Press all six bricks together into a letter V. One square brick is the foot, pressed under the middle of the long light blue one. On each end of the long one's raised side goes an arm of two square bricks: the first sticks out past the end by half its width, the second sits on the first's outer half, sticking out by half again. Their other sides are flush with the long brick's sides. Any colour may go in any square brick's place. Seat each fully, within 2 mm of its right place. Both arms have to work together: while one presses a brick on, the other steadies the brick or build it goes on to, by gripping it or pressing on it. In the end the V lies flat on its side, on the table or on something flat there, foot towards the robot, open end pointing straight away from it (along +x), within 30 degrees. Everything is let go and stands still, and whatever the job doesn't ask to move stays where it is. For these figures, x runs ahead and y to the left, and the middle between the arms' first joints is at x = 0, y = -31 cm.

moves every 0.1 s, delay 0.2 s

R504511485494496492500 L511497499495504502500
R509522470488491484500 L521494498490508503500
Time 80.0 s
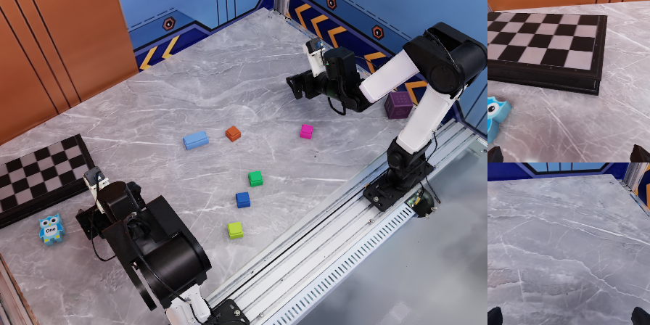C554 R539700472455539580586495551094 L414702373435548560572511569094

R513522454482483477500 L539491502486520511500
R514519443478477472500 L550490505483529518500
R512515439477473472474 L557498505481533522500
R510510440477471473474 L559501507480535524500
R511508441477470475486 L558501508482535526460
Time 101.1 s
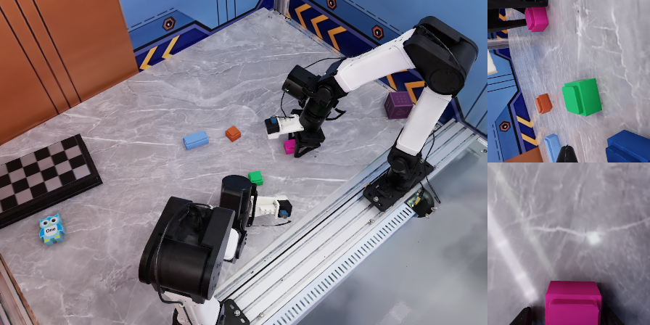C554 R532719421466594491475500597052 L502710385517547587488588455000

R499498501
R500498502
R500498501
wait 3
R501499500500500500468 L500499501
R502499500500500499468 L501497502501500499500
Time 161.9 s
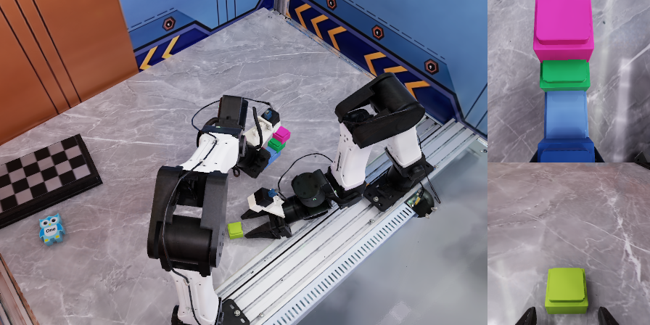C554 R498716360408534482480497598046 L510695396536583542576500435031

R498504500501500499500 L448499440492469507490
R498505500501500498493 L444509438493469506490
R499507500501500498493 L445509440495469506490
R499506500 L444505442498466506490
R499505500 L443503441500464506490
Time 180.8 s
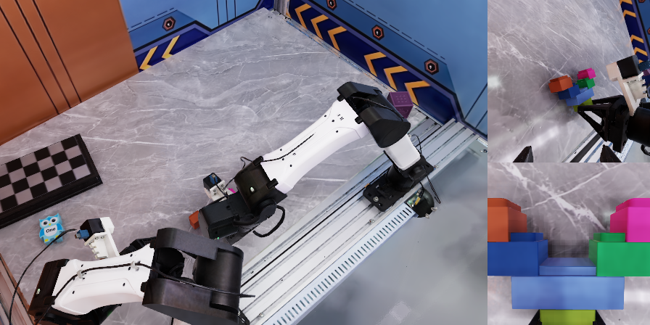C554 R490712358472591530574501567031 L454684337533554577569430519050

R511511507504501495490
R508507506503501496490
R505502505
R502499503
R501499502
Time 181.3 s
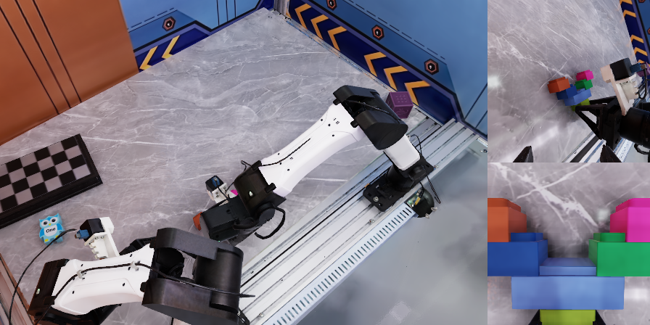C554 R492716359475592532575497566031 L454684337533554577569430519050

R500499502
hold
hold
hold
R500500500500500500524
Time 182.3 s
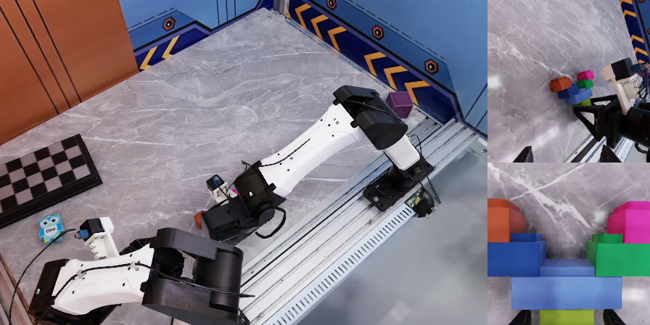C554 R493716360476591533575496566053 L454684337533554577569431519050

R508465488
R508449483
R506444480498499503500
R507446482497499503500
R507460490498500502500
R506474495
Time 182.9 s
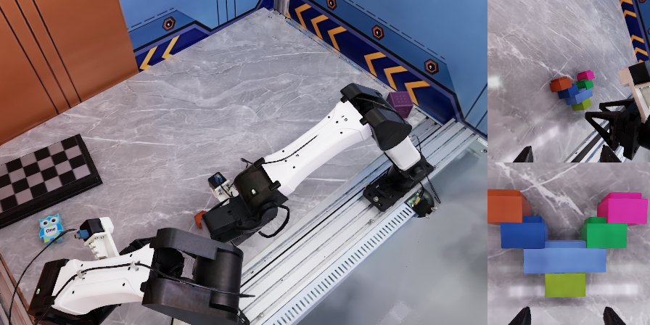C554 R495707357478591534575493566053 L454684337533554577569431519050

R504482496
R502484495498500503500
R499484494497499504500
R498485494497499504500
R498488495498499503500
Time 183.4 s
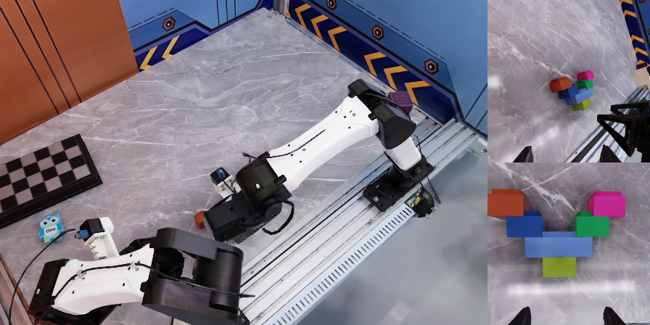C554 R497702356480591535576492565053 L454684337533554577569430519050

R498493497
hold
R501502500
R501502500
R500502500
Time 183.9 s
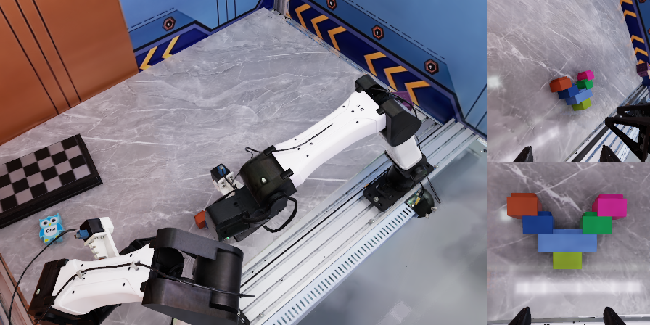C554 R497698355476591533575496565053 L454684337533554577569430519050

R500502500
R500502500
R500502500
R500502500
R500502500
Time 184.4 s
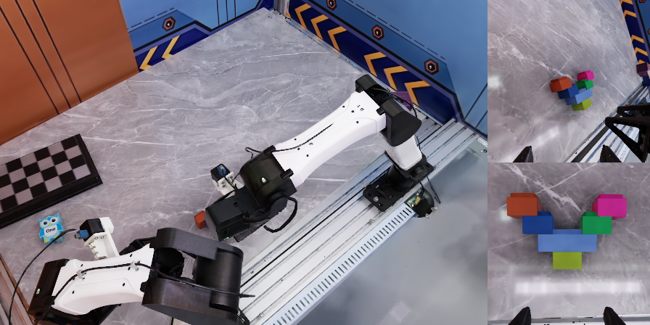C554 R497698355476591533575496565053 L454684337533554577569430519050

R500502500
R500502500
R500502500
hold
hold
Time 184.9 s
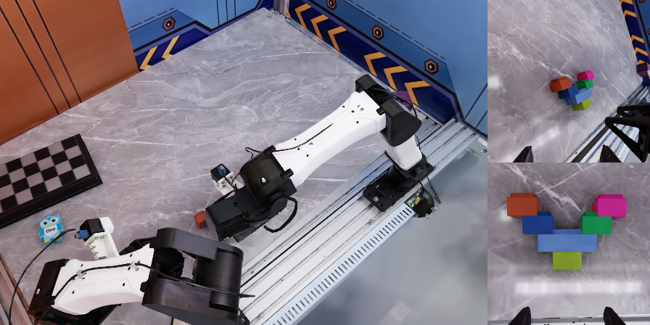C554 R497698355476591533575496565053 L454684337533554577569430519050

hold
hold
hold
hold
hold
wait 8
done
